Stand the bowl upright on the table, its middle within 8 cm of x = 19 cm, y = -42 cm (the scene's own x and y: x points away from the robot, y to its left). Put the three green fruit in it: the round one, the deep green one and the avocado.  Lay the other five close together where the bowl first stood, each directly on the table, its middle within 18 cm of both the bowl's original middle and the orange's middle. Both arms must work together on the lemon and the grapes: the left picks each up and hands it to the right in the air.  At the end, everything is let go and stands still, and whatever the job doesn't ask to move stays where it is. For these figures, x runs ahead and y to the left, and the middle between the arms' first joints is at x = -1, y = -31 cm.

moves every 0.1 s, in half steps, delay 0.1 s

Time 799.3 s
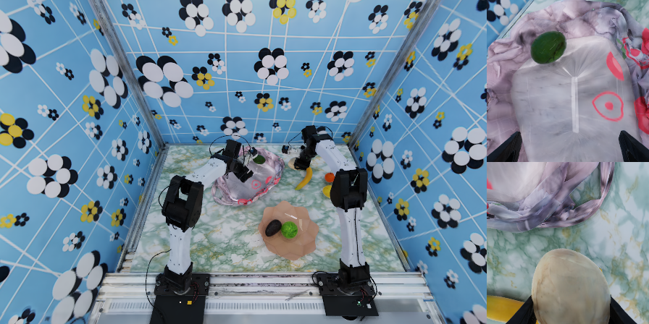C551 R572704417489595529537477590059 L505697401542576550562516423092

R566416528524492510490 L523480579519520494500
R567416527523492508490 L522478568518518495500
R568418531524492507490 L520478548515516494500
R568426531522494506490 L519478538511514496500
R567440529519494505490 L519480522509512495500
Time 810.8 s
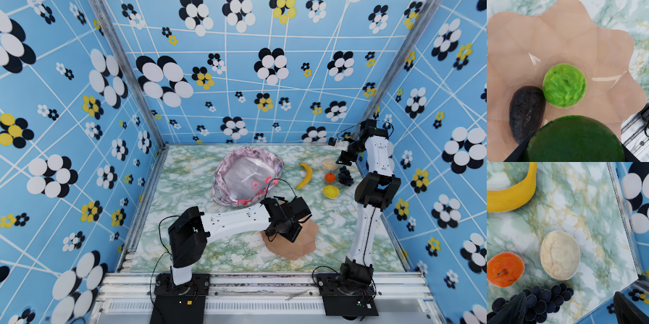C551 R622692421482591538538470588082 L545693322532592524580487441064

L501552456492494502490
L501542477494496501490
L501544490494496501490
L502550495494498501490
L498558492493498504490
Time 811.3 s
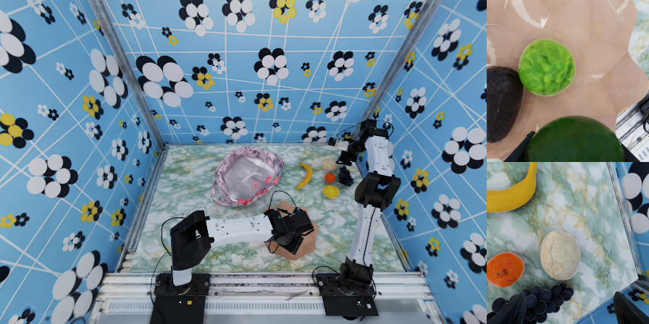C551 R622692421483591538538470588082 L547700315532592521581485443064

L496556493494500506490
L497546495496500505490
L497540495
L494532494
L493532495496500505490
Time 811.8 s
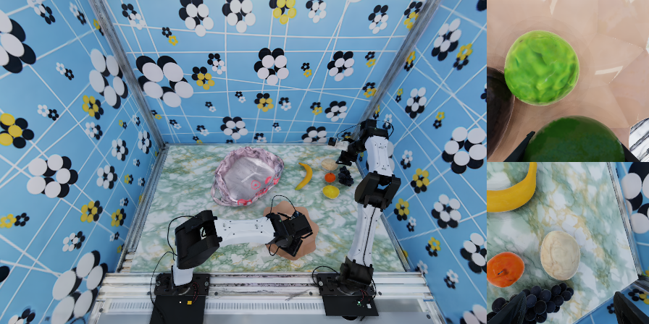C551 R622692421483591538538470588082 L547707315531593520581485443064

L493532495496500505490
L492534493496500505490
L490536494494500506490
L490534494495502507490
L490528494497502506490
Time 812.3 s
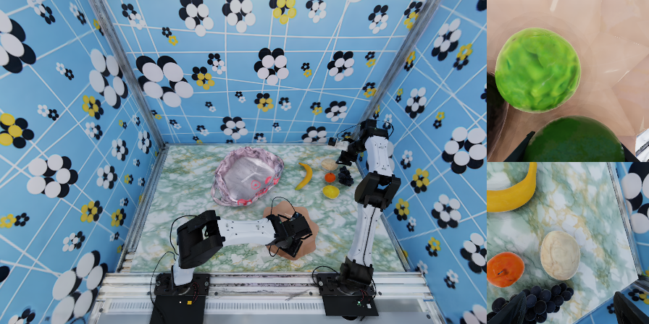C551 R622692421483591538538470588082 L548710315532593520581484443064

L488524495497500506490
L488520495496500505490
L485518494497500506490
L485520494497500506490
L485520494495502507490
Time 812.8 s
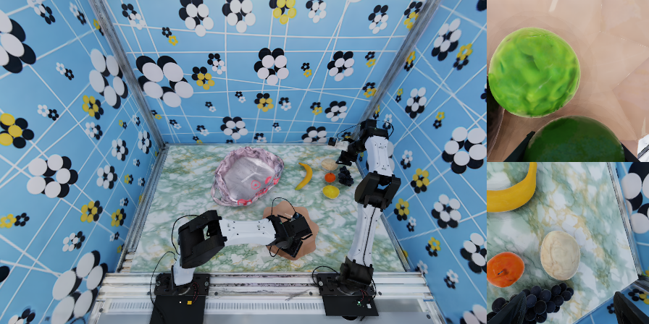C551 R622692421483591538538470588082 L548711315532593520581484443064

L488516495497500506490
L491512496
L492506498
L493504499
L496502500
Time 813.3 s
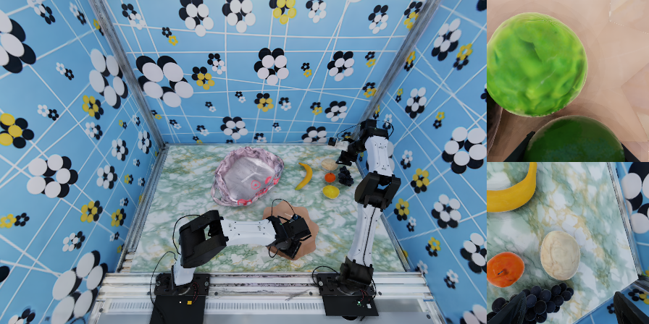C551 R622692421483591538538470588082 L547713314530593519581485444064

hold
hold
hold
hold
hold
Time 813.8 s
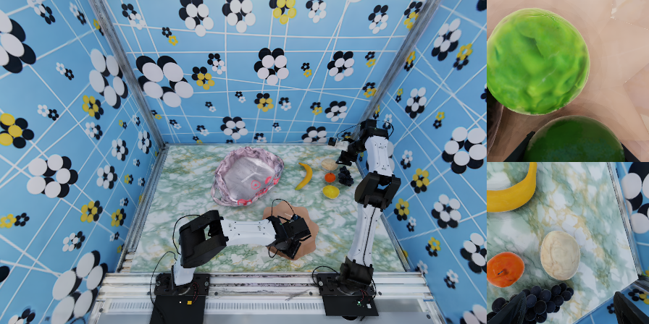C551 R622692421483591538538470588082 L547713314530594519581485444064

L500500500500500500525
L500500500500500500525
L500500500500500500522
hold
hold
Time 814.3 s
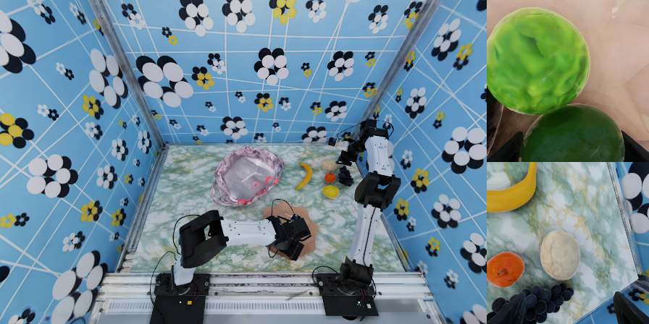C551 R622692421483591538538470588082 L547713314530594519581486444088

hold
L496482497
L493464495
L487438493
L487410493
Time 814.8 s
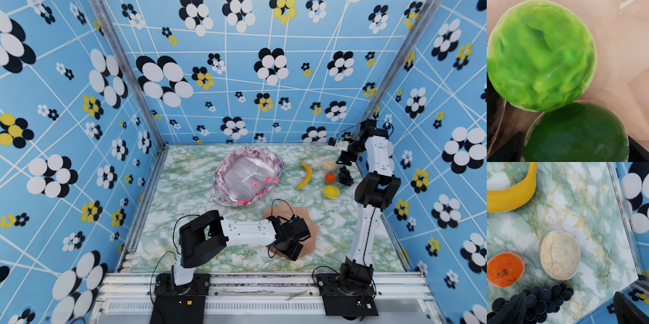C551 R622692421483591538538470588082 L545713313527595518582487444088

L490386494502500492500
L494376494503500489500
L493390492502502492500
L491408491
L490430490
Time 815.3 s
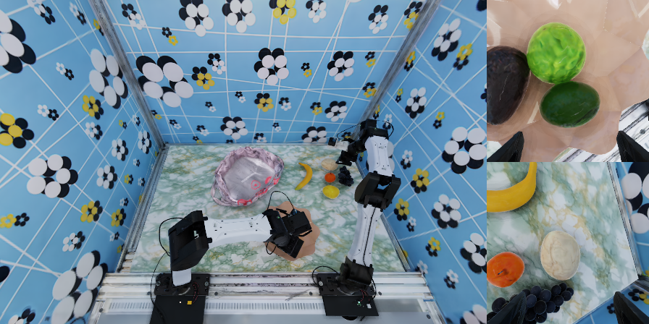C551 R622692420483591538538470588082 L543699313528594518582487444088

L492440490
L498448492502502495500
L504452495502502492500
L507456496503500489500
L508458498503500489500
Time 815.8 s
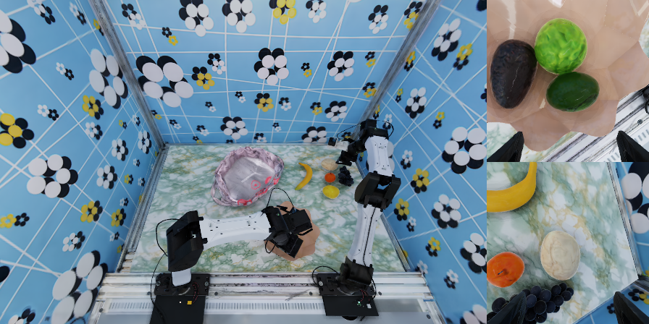C551 R622692420483591538538470588082 L541695312525595517582489444088

L510458497502500487500
L510458497503502489500
L511462499503502489500
L509474500502500492500
L503492501
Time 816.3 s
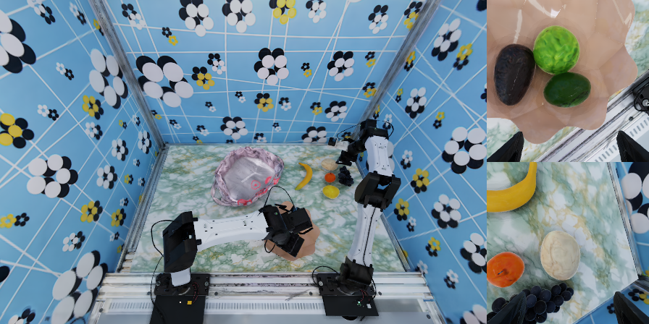C551 R622692420483591538538470588082 L541690312529594518581486444088

hold
L500506500
L500504500
L500504500
L500504500
L500506500
L500504500
L500504500
L500504500
L500504500
L500504500
L500504500
L500504500
L500504500
L500504500
L500504500
L498504501
L498504501
L498504501
L498504501
L498504501
L500504500
L497504499
L498504501
L498504501
hold
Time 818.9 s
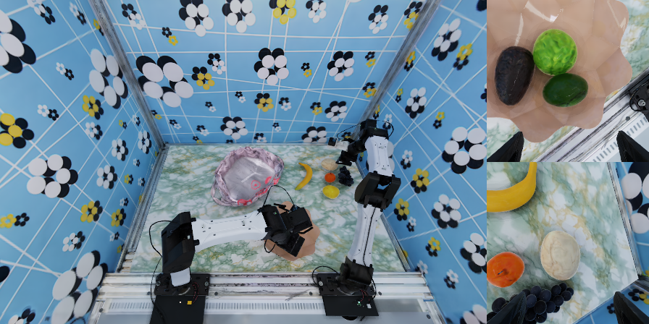C551 R622692420483591538538470588082 L542690312530594518581485444088

done
